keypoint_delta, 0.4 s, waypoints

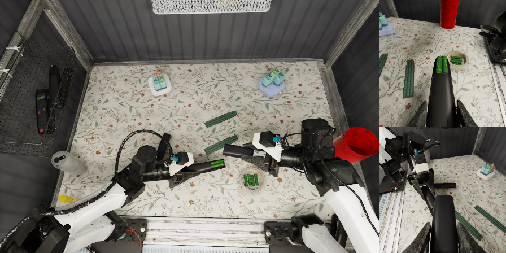R 127 628 209, -89 37 25, 28 1 96, 32. L -31 744 194, 92 37 17, 20 -4 -98, 34. Camera 868, -6 90 43, 100 6 0

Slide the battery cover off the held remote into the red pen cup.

R542483478539532578533536510 L545495494466512612466508540
